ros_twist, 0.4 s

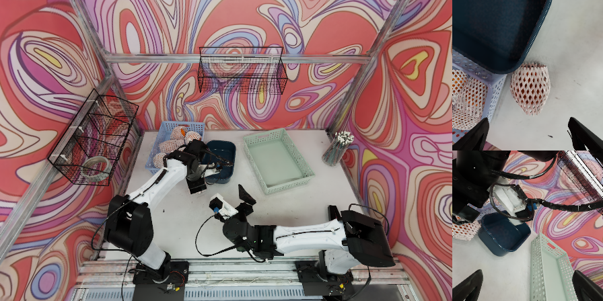R 213 43 211, 97 20 -14, 24 -72 65, 91. L 327 189 134, 31 1 -95, -90 -32 -30, 87. Camera -130 63 885, 63 0 -77, -1 -100 0

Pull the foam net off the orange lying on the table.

right_twist: {linear: {x: 0.001, y: 0.000, z: 0.001}, angular: {x: 0.00, y: 0.00, z: 0.00}}
right_gripper: {position: 0.091}
left_twist: {linear: {x: 0.022, y: -0.005, z: -0.087}, angular: {x: 0.10, y: 0.02, z: -0.05}}
left_gripper: {position: 0.087}
